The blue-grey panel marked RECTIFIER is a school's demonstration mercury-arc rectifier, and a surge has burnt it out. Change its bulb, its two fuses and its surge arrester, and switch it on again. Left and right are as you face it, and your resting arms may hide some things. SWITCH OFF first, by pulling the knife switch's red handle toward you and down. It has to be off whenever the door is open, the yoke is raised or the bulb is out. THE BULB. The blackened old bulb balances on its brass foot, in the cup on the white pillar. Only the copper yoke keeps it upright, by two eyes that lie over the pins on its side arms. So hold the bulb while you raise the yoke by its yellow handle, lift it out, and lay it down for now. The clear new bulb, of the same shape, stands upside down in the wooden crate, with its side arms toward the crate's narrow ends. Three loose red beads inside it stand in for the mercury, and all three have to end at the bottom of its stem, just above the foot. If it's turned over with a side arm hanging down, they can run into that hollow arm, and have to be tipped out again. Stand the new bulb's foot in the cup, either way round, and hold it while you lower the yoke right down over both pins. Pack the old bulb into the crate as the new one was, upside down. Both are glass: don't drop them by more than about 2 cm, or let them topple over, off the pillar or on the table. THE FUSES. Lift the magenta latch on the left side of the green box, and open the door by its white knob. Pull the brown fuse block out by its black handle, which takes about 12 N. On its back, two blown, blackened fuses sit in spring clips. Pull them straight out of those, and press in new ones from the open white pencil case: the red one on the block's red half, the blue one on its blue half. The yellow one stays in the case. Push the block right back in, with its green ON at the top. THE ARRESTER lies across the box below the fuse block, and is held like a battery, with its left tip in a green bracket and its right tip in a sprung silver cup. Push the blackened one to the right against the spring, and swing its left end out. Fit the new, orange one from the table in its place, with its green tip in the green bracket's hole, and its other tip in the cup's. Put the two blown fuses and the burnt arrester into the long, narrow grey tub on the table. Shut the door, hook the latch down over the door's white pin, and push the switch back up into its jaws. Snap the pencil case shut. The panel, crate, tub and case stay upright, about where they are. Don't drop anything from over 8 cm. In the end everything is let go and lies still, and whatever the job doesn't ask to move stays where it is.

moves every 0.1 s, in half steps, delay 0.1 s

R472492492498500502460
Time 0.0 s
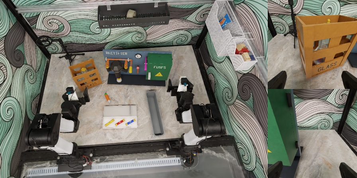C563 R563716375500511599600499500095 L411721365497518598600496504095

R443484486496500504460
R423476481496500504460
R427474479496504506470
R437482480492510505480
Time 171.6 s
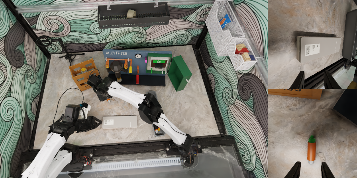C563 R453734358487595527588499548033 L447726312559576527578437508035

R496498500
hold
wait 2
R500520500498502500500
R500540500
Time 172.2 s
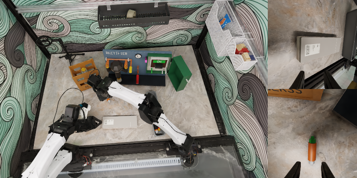C563 R452734358486595527588499548033 L447726312559576527578437508035

R500556500
R504566500498502498500
R500558504
R498550506
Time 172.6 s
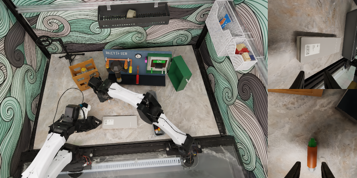C563 R452740358486595527588499547033 L447726312559576527578437508035

R497542508
R500540506
R504532502
R506526498
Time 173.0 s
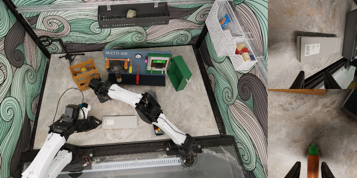C563 R451744359485595528588500547033 L447726312559576527578437508035

R508520497
R508518497
R508518497
R508516497
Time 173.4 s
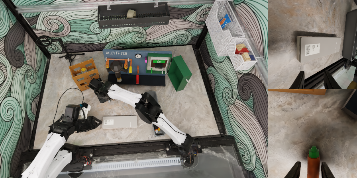C563 R451745360485595528588500547033 L447726312559576527578437508035

R506514496496500498467
R504508498498500498467
R502502498498500500481
R502502498498500500481
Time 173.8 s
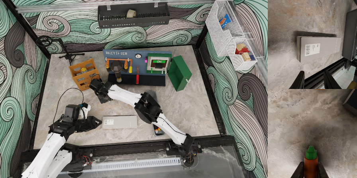C563 R452747359486595528588499547020 L447726312559576527578437508035

R502502498498500500481
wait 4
R513494493
R525486488
R542484479
R550484475
R540482479
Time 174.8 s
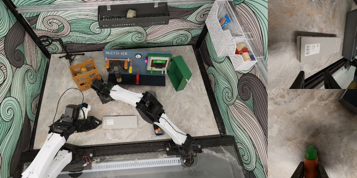C563 R453747359484595528589501546020 L447726312559576527578437508035

R529484482
R525488484
R527488482
R525490484
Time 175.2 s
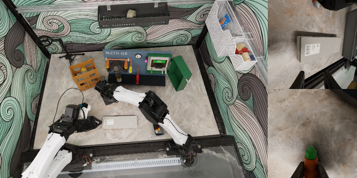C563 R459747356485595528589501546020 L447726312559576527578437508035

R521494483
R521498483
R525502482498498494490
R525504482496498494490
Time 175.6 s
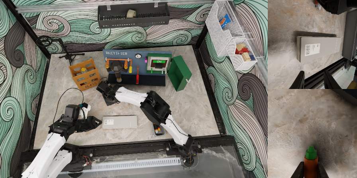C563 R461747356483594529589502545020 L447726312559576527578437508035

R525504482497498492490
R523504483495498490490
R523504483495496490490
R523504483495496490490
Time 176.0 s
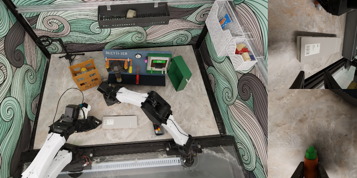C563 R461747356482594530589503545020 L447726312559576527578437508035

R523504483495498490514
R521504483495498490509
R519504485495498490507
R506498494
R502498496
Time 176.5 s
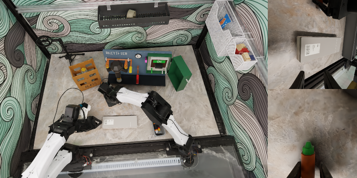C563 R464747354485595528589500546028 L447726312559576527578437508035

hold
R498498498
R496498500
R496498500
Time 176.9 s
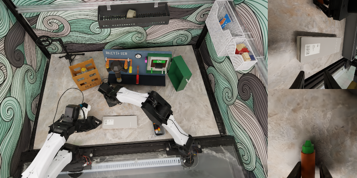C563 R464747353487595527589499546028 L447726312559576527578437508035

R494498500494498498500
R494498502486498495500
R490498503480498493500
R487498507478500495500
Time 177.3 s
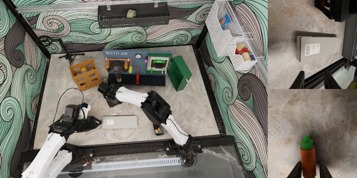C563 R466747352492597522588497546028 L447726312559576527578437508035

R489498507478500495500
R492498503476500494500
R492496501476498492500
R492496501476498492500
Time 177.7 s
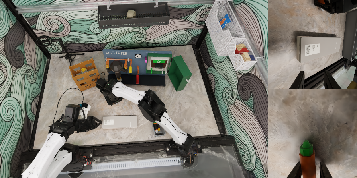C563 R466748353498600509589497546028 L447726312559576527578437508035

R494496500484498497500
R496498498490498499500
R498496498
R486496507501500508500
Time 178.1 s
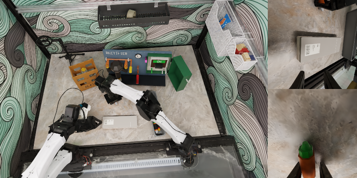C563 R466747352504600500588497547028 L447726312559576527578437508035

R479496513503500510500
R479498515505500510500
R479496517505500510500
R481496515505500508500
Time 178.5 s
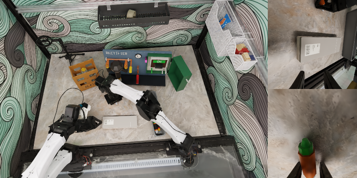C563 R467747351504600498588497547028 L447726312559576527578437508035

R485498513504500506500
R491500507
R498504502
hold
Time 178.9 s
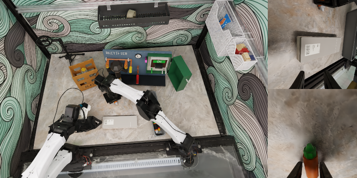C563 R464747353500600500588500547028 L447726312559576527578437508035

hold
hold
R500500502500496500500
R498500506500490500500
R495500510500486500500
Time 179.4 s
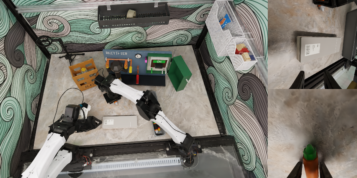C563 R464747353500600500588500548028 L447726312559576527578437508035

R495498512500484498500
R502498506500488498500
R508498499498492496500
R511498493496496496500
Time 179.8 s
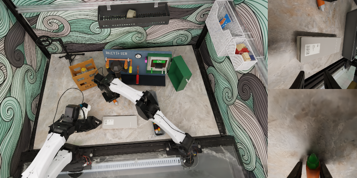C563 R462747356498600502585501553028 L447726312559576527578437508035

R511498493
R508496495
R506496494
R506496496498500498472
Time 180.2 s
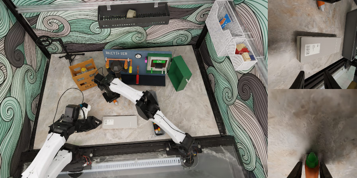C563 R463747355499600501584500554028 L447726312559576527578437508035

R502496498500500498472
R500496500500500500482
R498496500502500500481
R498500500502500500481
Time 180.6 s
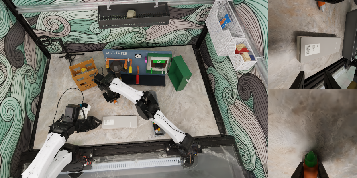C563 R463747355500600500584500554020 L447726312559576527578437508035

hold
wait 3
R512476495508498503490
R525452490518496505490
R537438492528488506490
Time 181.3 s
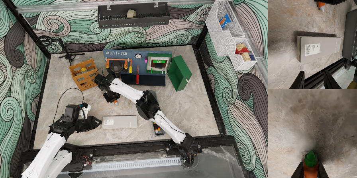C563 R465747354501600500584499554020 L447726312559576527578437508035

R534424508538482507490
R524420528548472507490
R524424536552466505490
R534432536552462499490
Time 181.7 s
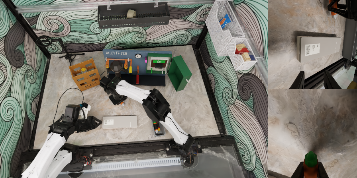C563 R476741351504599511579490561020 L447726312559576527578437508035

R538436537552460495490
R537434541553460493490
R537432543555460494490
R537430543555460494490
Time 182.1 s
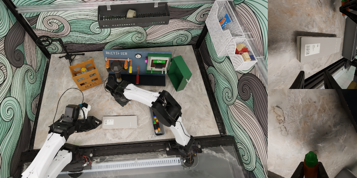C563 R485737353505595530565474571020 L447726312559576527578437508035

R539430541555460494490
R539428543555462494490
R537426543555462494490
R537426545555462494490
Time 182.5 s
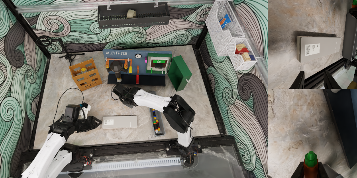C563 R495732354503588548547456577020 L447726312559576527578437508035

R539424547557462494490
R541424547557462494490
R539424547556462496490
R538426555556462496490
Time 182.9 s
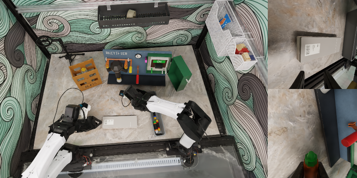C563 R505728356497577564528439574020 L447726312559576527578437508035

R540430563557462494490
R539436573557460494490
R537440577557458494490
R512440563546464499490
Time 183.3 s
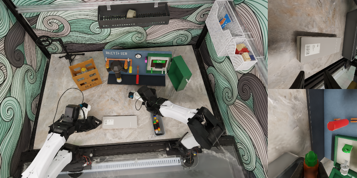C563 R517726363491565576511425565020 L447726312559576527578437508035

R508438565546464501490
R509436571548462501490
R514446565544466501490
R520456567542468499490
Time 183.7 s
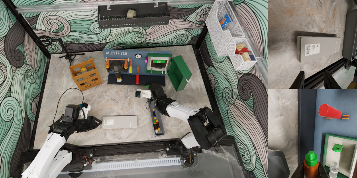C563 R523725370483556581500417556020 L447726312559576527578437508035

R508458563542466499490
R502458554538466499490
R501456550536472500490
R493450546532476502490
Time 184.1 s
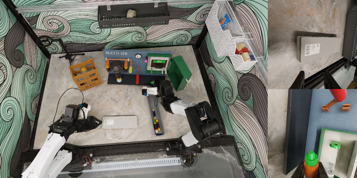C563 R531726379476547585490412546019 L447726312559576527578437508035

R489454539528480502490
R488454537524484504490
R485448539522488505490
R485448539522492507490
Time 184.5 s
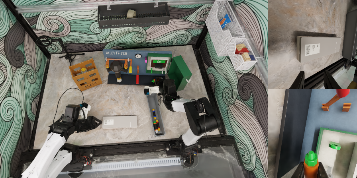C563 R532727383471543585486410541019 L447726312559576527578437508035

R487450539520494507490
R489456537518496505490
R491458538516496505490
R492458532516496505490
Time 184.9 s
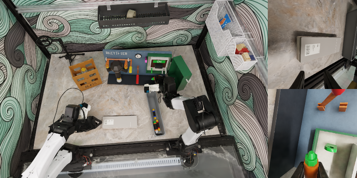C563 R532725386469541586486409539019 L447726312559576527578437508035

R492460526516496507490
R493464520514496505490
R491464517514496505490
R491462517514496505490
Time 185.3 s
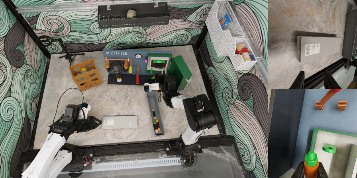C563 R532725388469541586486409538020 L447726312559576527578437508035

R491462517514498507490
R493466516514498505490
R495472514512498505490
R495472512512500505490
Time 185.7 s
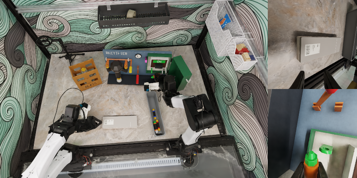C563 R531724388468539586486408537019 L447726312559576527578437508035

R497474512510500503490
R502490504
R504508496
R505514492494502500490
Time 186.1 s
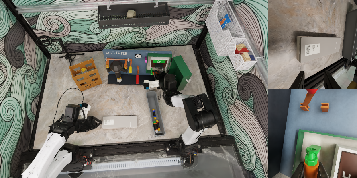C563 R530719391466532588488405530020 L447726312559576527578437508035

R503514492
R503514492
R503514492
R503514492
R502512494
R502508494
R502504498
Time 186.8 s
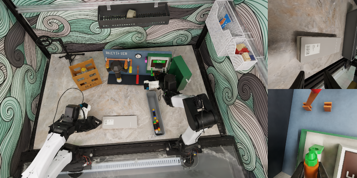C563 R531720390467534588488406532020 L447726312559576527578437508035

hold
hold
hold
hold
